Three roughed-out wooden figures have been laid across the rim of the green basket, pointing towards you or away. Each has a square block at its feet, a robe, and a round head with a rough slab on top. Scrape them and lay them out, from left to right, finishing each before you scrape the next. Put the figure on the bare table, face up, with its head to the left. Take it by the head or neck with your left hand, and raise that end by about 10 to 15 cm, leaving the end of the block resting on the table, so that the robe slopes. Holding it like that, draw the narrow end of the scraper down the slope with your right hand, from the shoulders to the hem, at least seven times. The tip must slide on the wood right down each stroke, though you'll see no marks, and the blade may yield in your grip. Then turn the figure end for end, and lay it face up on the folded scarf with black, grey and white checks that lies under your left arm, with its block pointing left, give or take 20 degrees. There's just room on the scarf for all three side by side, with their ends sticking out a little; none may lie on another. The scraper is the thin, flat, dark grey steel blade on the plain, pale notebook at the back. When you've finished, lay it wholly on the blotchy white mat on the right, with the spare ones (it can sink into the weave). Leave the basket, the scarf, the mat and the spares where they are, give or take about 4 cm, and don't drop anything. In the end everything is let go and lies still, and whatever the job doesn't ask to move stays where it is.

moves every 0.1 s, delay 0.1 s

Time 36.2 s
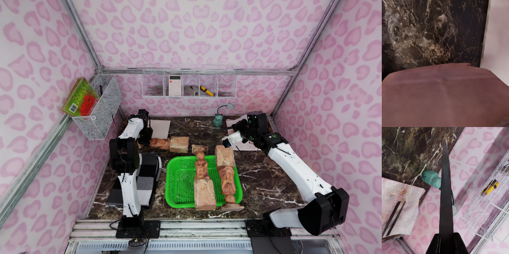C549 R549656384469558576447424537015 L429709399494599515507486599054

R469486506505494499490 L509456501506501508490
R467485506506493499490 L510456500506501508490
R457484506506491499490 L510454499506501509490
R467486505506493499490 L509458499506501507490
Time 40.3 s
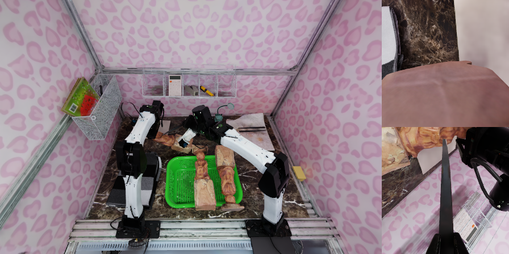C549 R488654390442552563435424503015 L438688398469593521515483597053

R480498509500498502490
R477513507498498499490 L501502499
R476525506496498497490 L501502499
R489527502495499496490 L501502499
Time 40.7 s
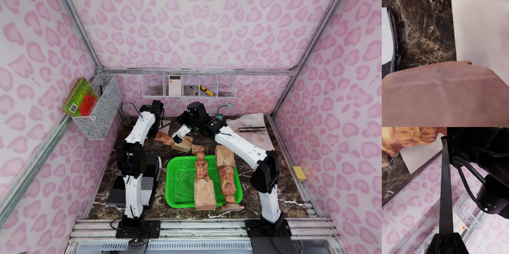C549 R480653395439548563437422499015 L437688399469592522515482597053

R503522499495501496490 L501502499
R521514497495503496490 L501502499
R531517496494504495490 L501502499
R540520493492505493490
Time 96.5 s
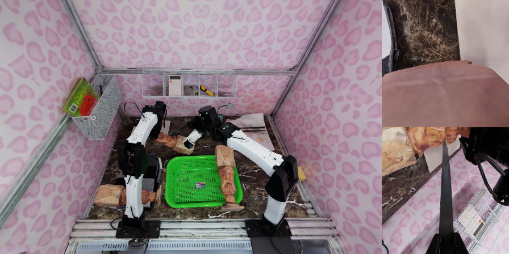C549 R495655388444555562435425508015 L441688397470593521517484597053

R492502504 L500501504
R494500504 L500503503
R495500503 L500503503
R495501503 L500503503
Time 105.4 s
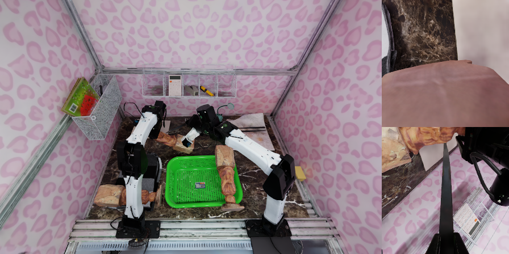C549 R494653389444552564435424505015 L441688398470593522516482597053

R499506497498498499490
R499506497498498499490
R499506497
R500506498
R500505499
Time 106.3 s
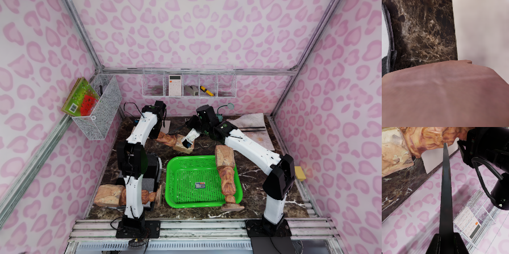C549 R493654388443554562434425505015 L441688398470593522516482597053

hold
R494497505500500501490
R486493509500499502490
R478492511501498503490
R474492509502497504490
R473502506500497502490
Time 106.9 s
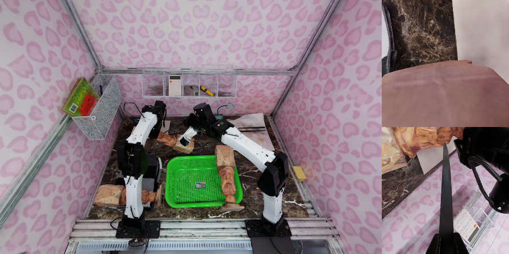C549 R488654392442553561435424504015 L441688398470593522516482597053

R471511506499497501490
R484512504498499500490
R499510501
R514511496496502498490
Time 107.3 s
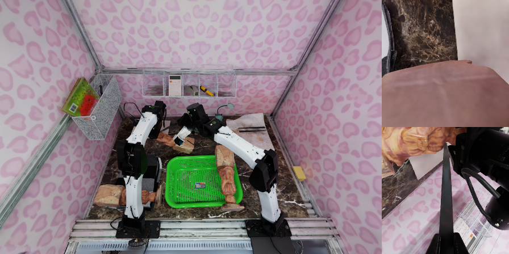C549 R482656394440552560436424502015 L440688398470593522516482597053

R524515495495503496490
R534518493493504495490
R540521491492505493490
R541523492492505492490
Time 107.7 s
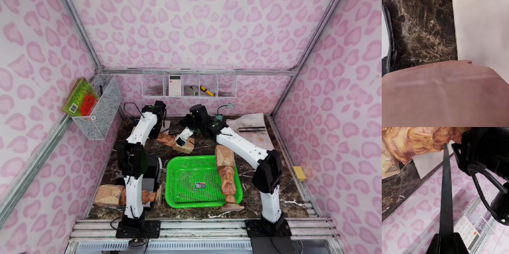C549 R488659394442554561436424506015 L440688398470593522516482597053

R538524491492505492490
R533524491492504492490
R531524491492504492490
R529506488496503495490
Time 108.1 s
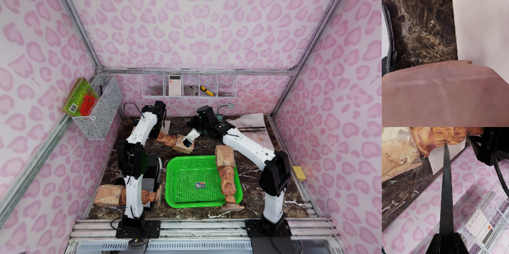C549 R496661393445557561435425511015 L440688398470593522516482597053

R528488484499502498490
R506474486503499500490
R483460493507497504490
R467461501508495506490
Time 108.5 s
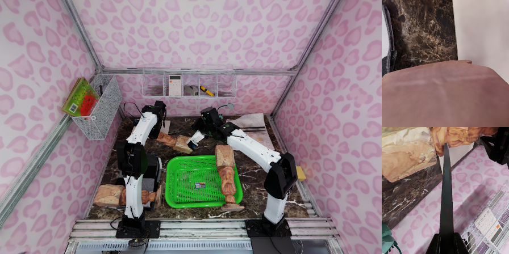C549 R500662390447560560432428513015 L440688398470593522516482597053

R456469504508494506490
R458488506505495503490
R464508508501497500490
R470516509500498499490
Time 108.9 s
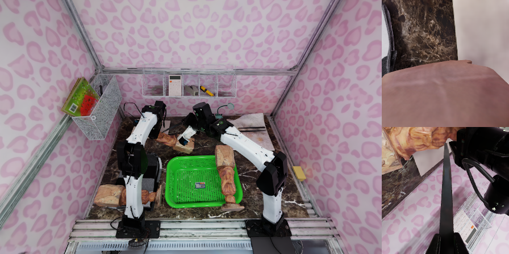C549 R485654392440553560436423503015 L440688398470593522516482597053

R488512506499500499490
R502507503
R516510500498503497490
R526514498496504496490
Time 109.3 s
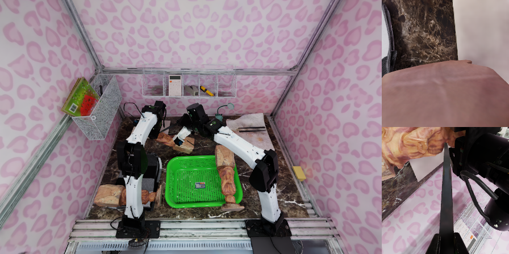C549 R482657393439552559436423502015 L440689398470593522516482597053

R534517495494505494490
R542520495493506493490
R543522495493506492490
R541524494493506492490
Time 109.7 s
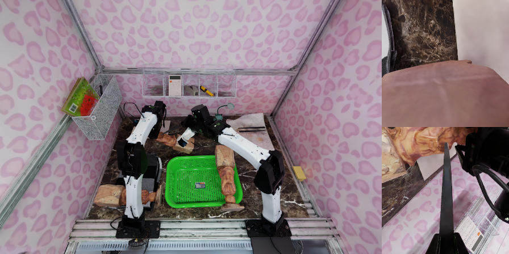C549 R488659392441555559436424506015 L440689398470593522516482597053

R536523495494506492490
R532523495494505492490
R531506492497505494490
R530488487500504497490
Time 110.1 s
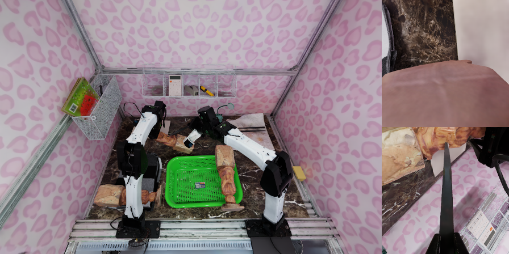C549 R496662392444558559435425512015 L440689398470593522516482597053

R508474488503501499490
R486461494507498503490
R469461502509496505490
R457470505508495506490
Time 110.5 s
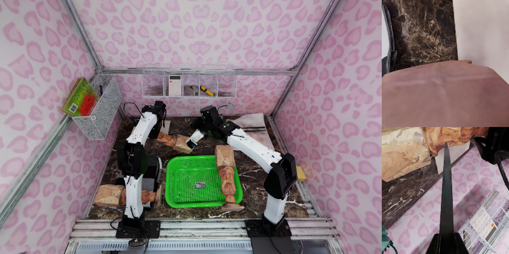C549 R498658390445558560434426510015 L440689398470593522516482597053

R458489507505496503490
R465508510501497500490
R471515511
R489511507500500499490
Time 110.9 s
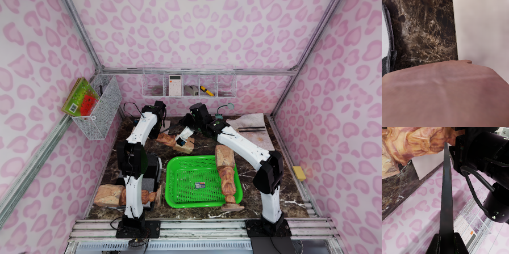C549 R484656392439553559436423503015 L440689398470593522516482597053

R502506503500502499490
R515509500498503497490
R525512498497504496490
R535516497495505495490
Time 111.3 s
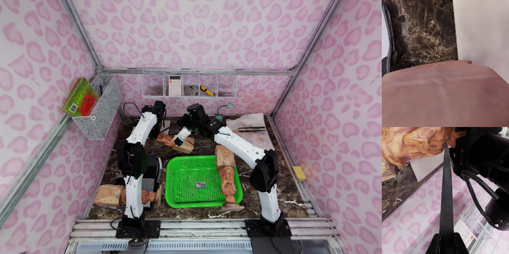C549 R483657393439552559436423503015 L440689398470593522516482597053

R542519495494506493490
R543522496493507492490
R540523495493506492490
R535522495494506492490
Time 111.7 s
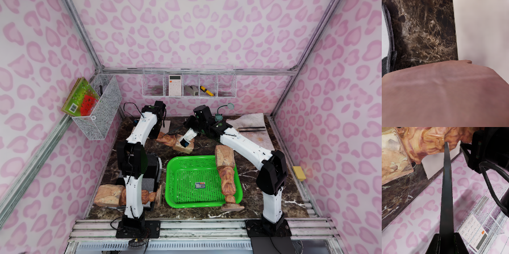C549 R491660392442556559436424508015 L440689398470593522516482597053

R533522495494505492490
R533506492497505494490
R531488487500504496490
R513477486503501499490
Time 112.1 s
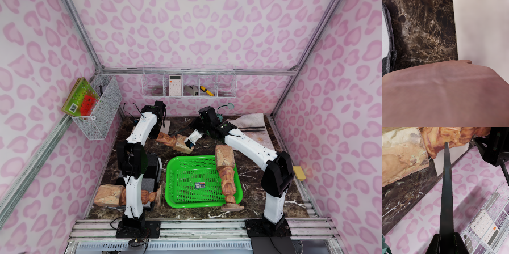C549 R498663392446559559434426513015 L440689398470593522516482597053

R496467489506499502490
R489469494506498503490
R487473496505498503490
R490479498504499502490
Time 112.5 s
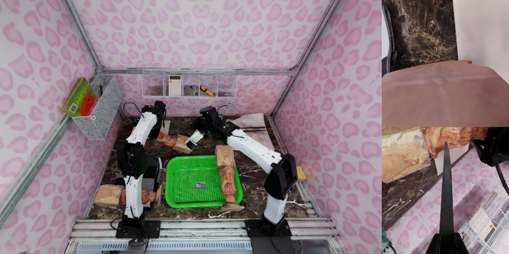C549 R498659389445558560433426511015 L440689398470593522516482597053

R492488500503500501490
R492495500
R491497500502500500490
R492495501
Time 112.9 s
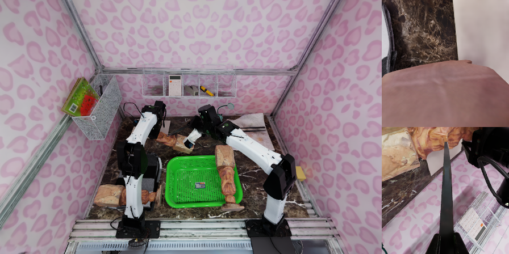C549 R495656388443557560434425508015 L440689398470593522516482597053

R495492502
R498491503
R500491503
R500492503
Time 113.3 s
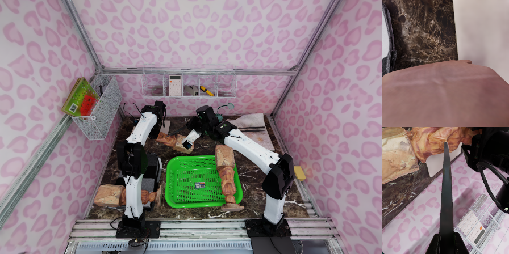C549 R494657388443557559434425508015 L440689398470593522516482597053

R500492503
R500492503
R500493502
R500496501
R499498501
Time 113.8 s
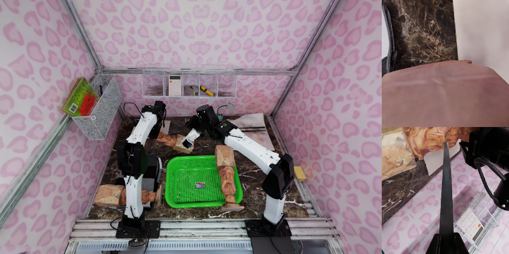C549 R494655388443556561434425507015 L440689398470593522516482597053

R499498500
hold
hold
hold
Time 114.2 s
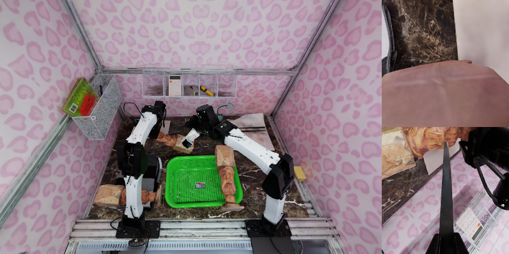C549 R494655388443555561434425507015 L440689398470593522516482597053

R492495504501499502490
R485491509503499503490
R477492511503498503490
R474497510503498503490
R473509509501497501490
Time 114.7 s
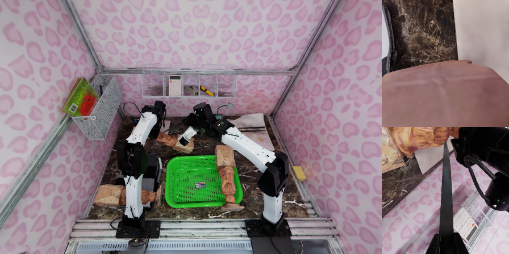C549 R487652391441552562436423503015 L440689398470593522516482597053

R473519508499498499490
R487519506
R500515503498500498490
R518512499496502497490
